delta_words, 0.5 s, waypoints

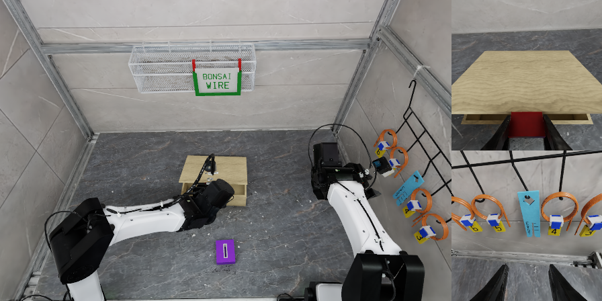R 408 630 406, 91 37 17, 14 11 -98, 51. L -52 744 481, 4 55 83, 100 0 -5, 36. Camera 885, -1 76 65, 100 1 0

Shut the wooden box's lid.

R up 1 near 3 tipnear 1 L left 3 down 50 near 15 tipnear 3 tipleft 2 close 3
